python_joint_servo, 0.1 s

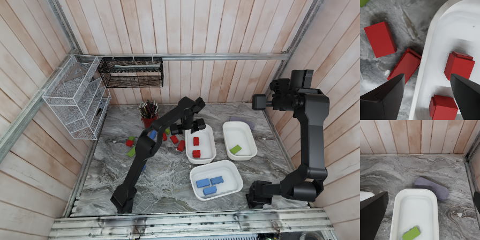R joints -9 73 102 -72 -7 -6, 302 -333 378, 74 0 -67, 0 -100 0, 86. L joints -43 132 125 -81 -3 -54, 341 -1 101, 7 0 -100, 19 -98 1, 45. Camera -199 56 875, 64 -2 -77, -3 -100 0
right.servo_j([-0.159, 1.275, 1.784, -1.252, -0.117, -0.105])
right.gripper.move(0.086)
left.servo_j([-0.745, 2.308, 2.188, -1.405, -0.048, -0.937])
left.gripper.move(0.045)

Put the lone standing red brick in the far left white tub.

left.servo_j([-0.606, 2.220, 1.986, -1.328, -0.007, -1.021])
